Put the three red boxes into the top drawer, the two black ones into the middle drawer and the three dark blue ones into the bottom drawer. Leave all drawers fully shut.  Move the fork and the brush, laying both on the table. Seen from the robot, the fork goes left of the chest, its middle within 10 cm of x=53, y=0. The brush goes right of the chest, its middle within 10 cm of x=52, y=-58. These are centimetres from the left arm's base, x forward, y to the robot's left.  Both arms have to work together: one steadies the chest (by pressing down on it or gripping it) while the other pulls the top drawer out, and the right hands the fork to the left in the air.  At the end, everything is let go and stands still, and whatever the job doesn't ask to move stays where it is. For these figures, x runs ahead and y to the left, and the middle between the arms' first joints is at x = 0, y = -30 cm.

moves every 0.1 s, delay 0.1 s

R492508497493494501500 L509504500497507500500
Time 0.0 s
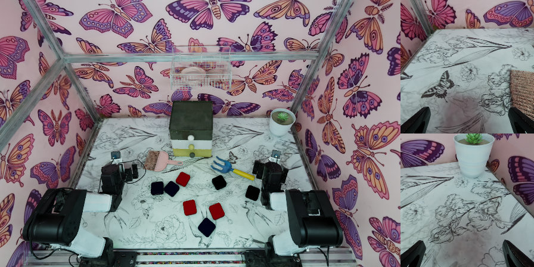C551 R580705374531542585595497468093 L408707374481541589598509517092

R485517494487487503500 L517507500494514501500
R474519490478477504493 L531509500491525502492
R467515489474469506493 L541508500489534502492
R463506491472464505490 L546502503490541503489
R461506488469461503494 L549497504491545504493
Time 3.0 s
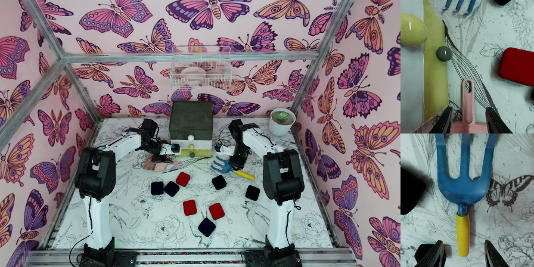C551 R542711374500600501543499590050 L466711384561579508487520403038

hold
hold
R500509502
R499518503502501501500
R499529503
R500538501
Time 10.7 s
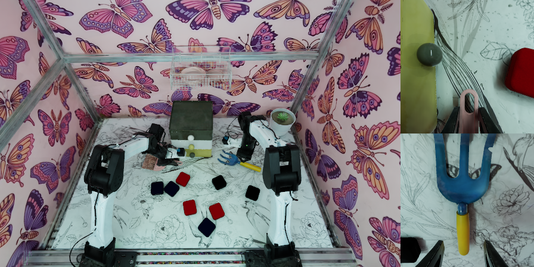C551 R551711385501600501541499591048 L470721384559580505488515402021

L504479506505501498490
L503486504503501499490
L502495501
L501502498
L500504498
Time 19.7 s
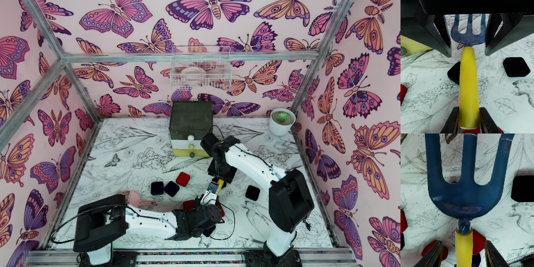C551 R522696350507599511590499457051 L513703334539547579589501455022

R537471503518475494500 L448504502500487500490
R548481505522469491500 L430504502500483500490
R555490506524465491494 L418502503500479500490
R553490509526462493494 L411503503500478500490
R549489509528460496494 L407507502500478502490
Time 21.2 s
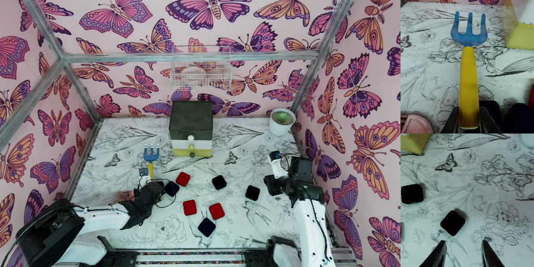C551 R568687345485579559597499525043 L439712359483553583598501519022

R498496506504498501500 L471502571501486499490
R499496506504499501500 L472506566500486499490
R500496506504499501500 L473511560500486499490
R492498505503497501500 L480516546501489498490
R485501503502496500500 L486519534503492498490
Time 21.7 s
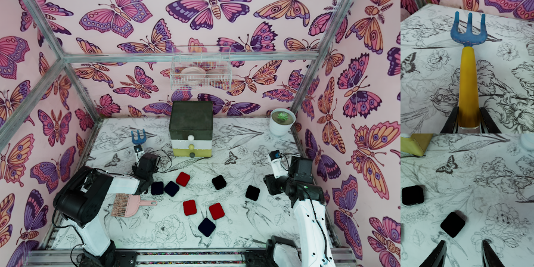C551 R568686345485578560597499526043 L428715385468553578593500538022

R467505501500491499500 L491525513501495498490
R453508500499488498500 L494529499500497499490
R440510500499485497500 L496521495499498499490
R435512500499484496500 L497516494
R430514500499483496500 L497511492499499500524
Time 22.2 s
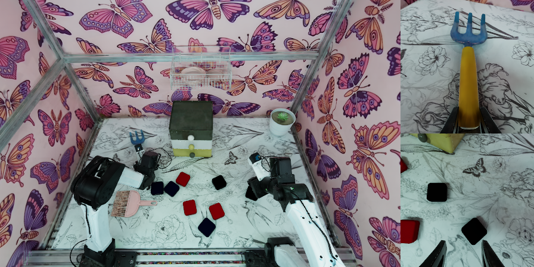C551 R545689343471580553586498551043 L426724390464553577591500542022

R429514501499483496500 L496511491497499500524
R428514501500482496500 L496512490496499500520
R427511502501481496500 L496512490496499501500
R424505503503480497500 L499505488495499502500
R421502504504479498500 L502498485495500502500
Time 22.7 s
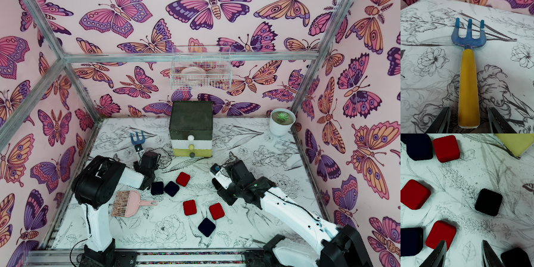C551 R515700338462586534562497578043 L426724390464552577591499542044

R421503503504479498500 L500487476492501502500
R421506501503478496500 L497473469491502502500
R423508499503476495500 L488461460490505500508
R423510497503475495500 L480459453488508499508
R425512495503475494500 L469469442485511499512
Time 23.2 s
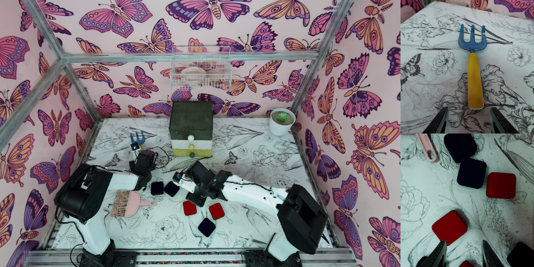C551 R486704336459588522537494593043 L424713384466555576592500540050

R426514493503474493500 L459479436483512499508
R432515492502476493500 L457492430481514499512
R439515491501478493500 L459500427480517498508
R455513492500483494500 L462503427481518497512
R467510494500488495500 L465503427482520496508
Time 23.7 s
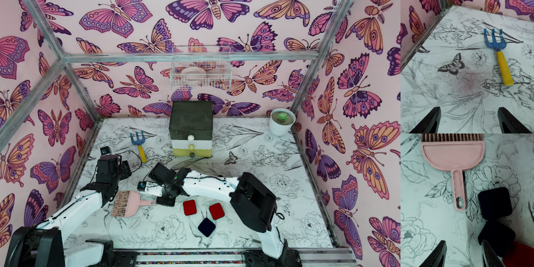C551 R455708334458590513507489599043 L403697362473562574594500534068

R484508495499493496500 L469502434485518497510
R493506497499497497500 L473501441487517496507
R499506497499498497500 L479499457491511497506
R500506497 L481492473496505498500
R499506497 L496492488499506499500
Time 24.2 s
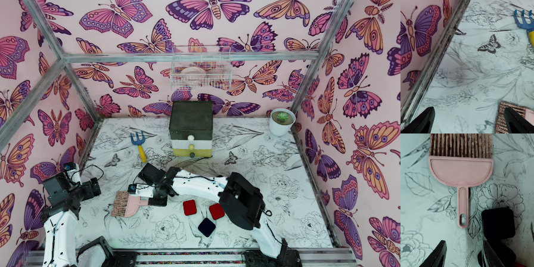C551 R449709334458590511500488599043 L381693340475570567594502533082

R498506497 L504494496500506499500
R498506497 L509496499500506498500
R499505498 L508496500500504498500
R500504498 L507495500500503499500
L506495500501503499500
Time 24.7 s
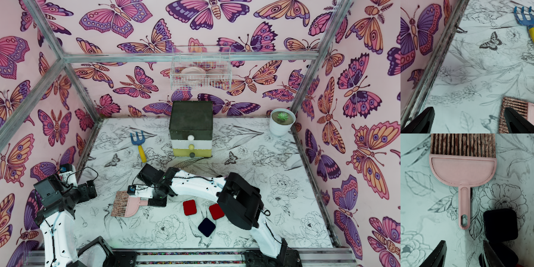C551 R449711333460591510499489599043 L380692338477571567595502530082

L505496500
L504498500
L502498500
hold
hold
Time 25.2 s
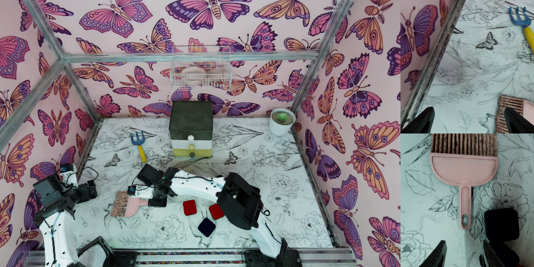C551 R449711333460591510499489599043 L381691338480571568596501528082

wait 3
R498508503500501502500
R497516506
R496528508500502503500
R497538510
R499539510
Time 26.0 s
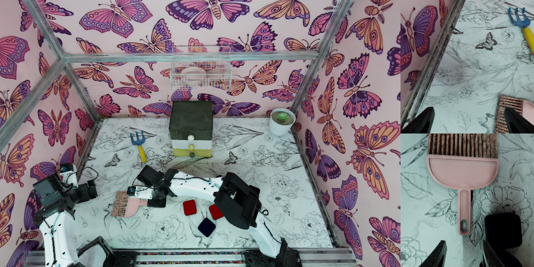C551 R448717333459591509499489599043 L381691338480571568596501528082

R498534509500502501500
R500523509
R501516507500502501500
R502511506
R503510506
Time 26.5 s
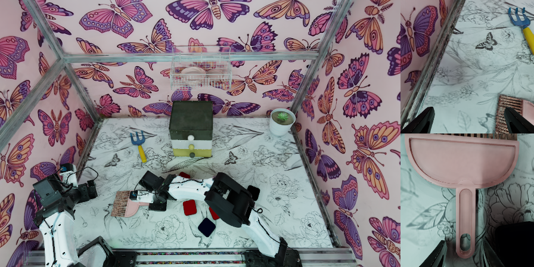C551 R446725334459591509499489599043 L381691338480571568596501528082

R504512505
R505515505
R506515504500502498460
R508515504499502498460
R509514503499502497479
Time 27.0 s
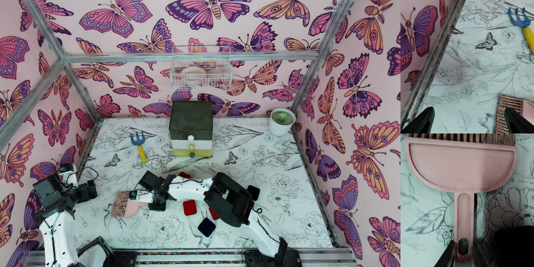C551 R445725334457590509499489599021 L381691338480571568596501528082

R510514502500502496480
R508503501499501496480
R507492501499501496490
R514481503499505496490 L499501500
R520472504500509497490 L499501499499499500500
R535466508500517500490 L506504500497499499500
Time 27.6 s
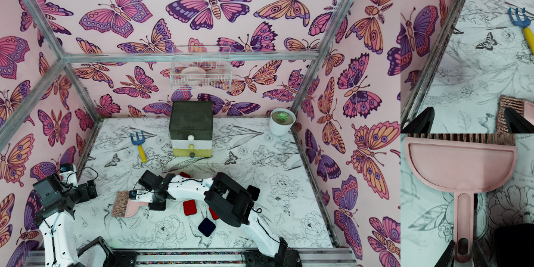C551 R447724334460591508499491600021 L381691338480571568596501528082

R549459510501524502490 L514506500495499498500
R566461512501530504490 L532510505492502498500
R574466517501535505490 L547514508489504497500
R580474517501537504490 L562517512487508496500
R581478516501538504490 L567519513486508496500
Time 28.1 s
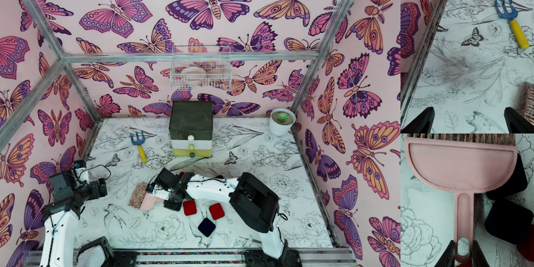C551 R469716333466593515525493597021 L393693342487574566598502518082

R581479514502537504490 L571520514484510497500
R582480512502537504490 L573522514483511499500
R583481511502536503490 L573521513483511500500
R585484508501535502490 L573520512484512501500
R587487505500535501490 L572519510484513503500
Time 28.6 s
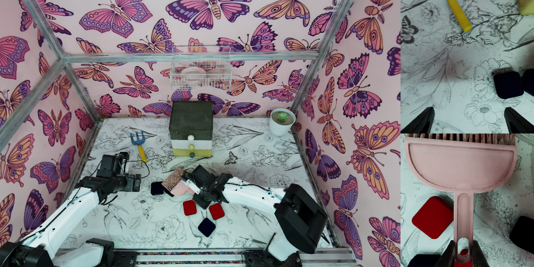C551 R501710336474592527563495578021 L427700349505586550600500491082

R588489503500534500490 L572520509483514504500
R587490502500533500490 L571522507482515506500
R586491502500533500490 L569524505481516508500
R579492509501533501490 L564523502482515508500
R572493515502534502490 L559522500483514508500
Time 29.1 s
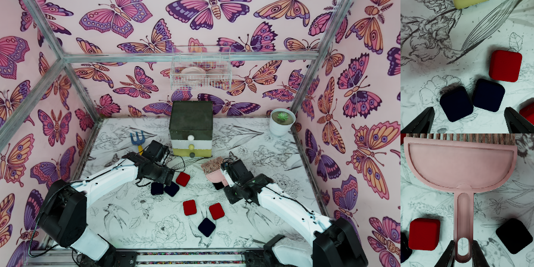C551 R538703340487592537592497540021 L462706359511595531594500465082

R551499532503534502490 L543519497487511507500
R534502546505535503490 L530516495489508507500
R511507564505534503490 L512513491492504506500
R500506581508535503490 L503511491494502505500
R496505588509536502490 L497511488494501505500
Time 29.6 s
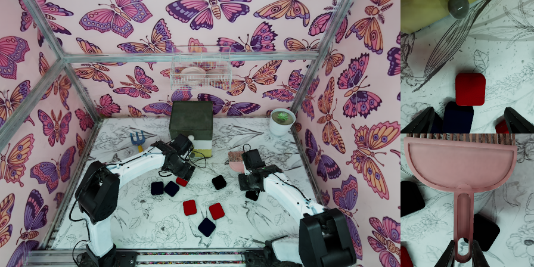C551 R550708352500594534600498505021 L477709363512596524590500456082

R495506586509535501490 L496511488494501505500
R495505577508532501490 L497510488495501505500
R495505570507529500490 L497511489495501504500
R497502554506522499490 L497511489495501504500
R499500540505515499490 L497510490495501504500
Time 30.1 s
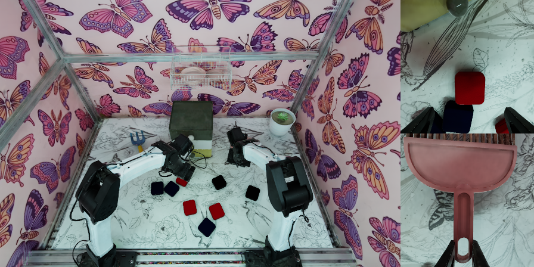C551 R544715384511593535596500471021 L477709362511597523590500456082

R503497518503510498490 L497507492496501503500
R506496507502507497490 L498503495
R508495501502505497490
R508496501502504497490
R508495502502504497490
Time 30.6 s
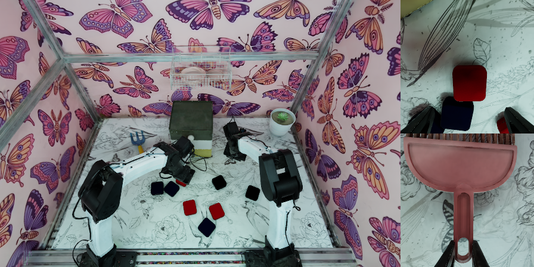C551 R543716391512593536593502464021 L476711360508598518589501455082

R508495502502504497490
R507496502502503497490
R505496502502502498490
R503496502
R502497502
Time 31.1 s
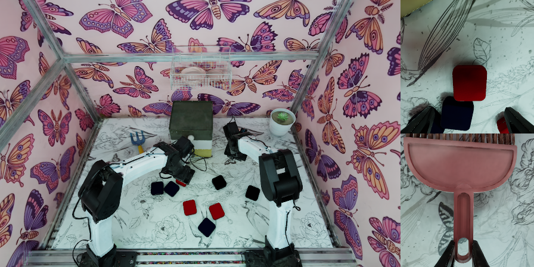C551 R544716391516592536592499461021 L476711360508598518589501455082

R501497501
R500497501
R500497501
R500497501
R500497501
R500497501
R499497501
R499497501
R499498501
R499498501
R500503504 L502508503502499499500
R501509507502500501490 L503516504503499498500
R503519507 L504528505503499498500
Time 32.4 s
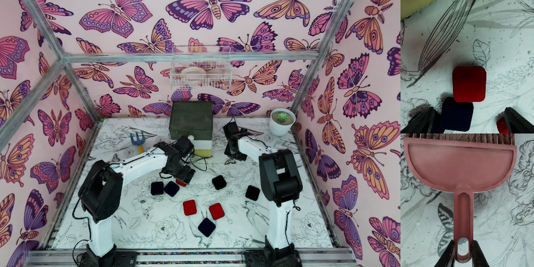C551 R544715391516592537592499461021 L476711360509598519589501455082

R505530505 L502539503
R506537499497500500490 L500543501
R505540496495499500490 L498544499498499502500
R503537494494499499490 L496537496498499502500
R502532492494498499490 L495529496498499502500
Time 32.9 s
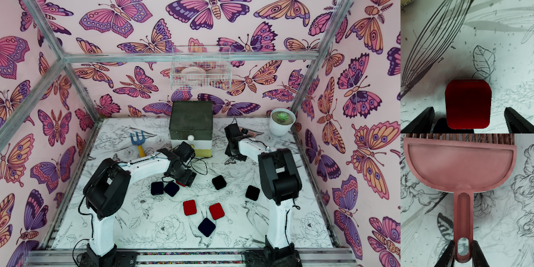C551 R545719394516590540591502460021 L477722362510597521589500455082

R502527492494498499525 L495521495498499502500
R502524491494498499525 L495518495497499502500
R501523491494499499521 L494519494497499503500
R501523490493499499500 L494520494497499503500
R499513488493499499500 L493519493497499503460
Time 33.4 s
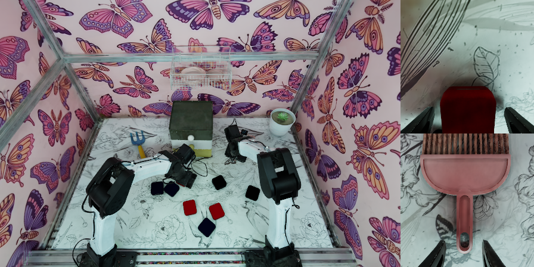C551 R545721395515590541592503460044 L478725362510597522589500455082

R497503488493499498500 L493518492497499503460
R497491488494498497500 L492516491496499503460
R497477490496497496500 L493515491496499503460
R494460502502494494500 L493505491496499503460
R492448513507491492500 L494496492495499504460
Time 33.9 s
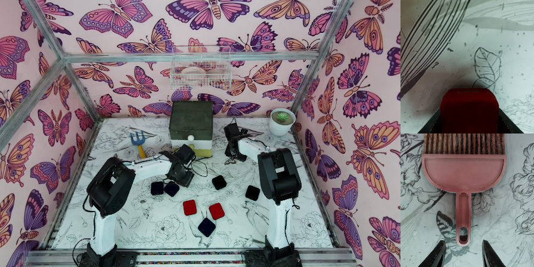C551 R545715394517590540592500461044 L478725362510597522589501455054

R490441527512488491494 L494483491495499504490
R490440534515487490494 L495471492495499504490
R490441536516486490493 L495466487497499502490
R489441538517486490500 L493463481499499501490
R483441539519486492495 L487472464501498499490
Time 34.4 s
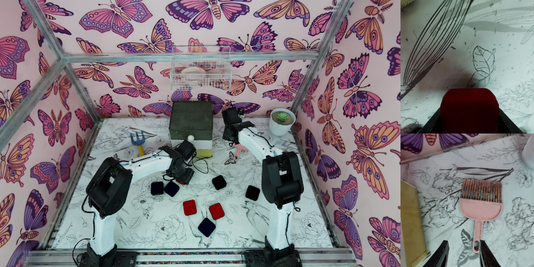C551 R541692407517579559596501472036 L478718361508598519589501455054

R476440540521487493500 L482483452501497499490
R462449536522487494494 L473500436499496500490
R451458533522488494500 L470508433499496500490
R442475527519488495495 L470510437500496501490
R440486524517489496500 L472509443501496501490
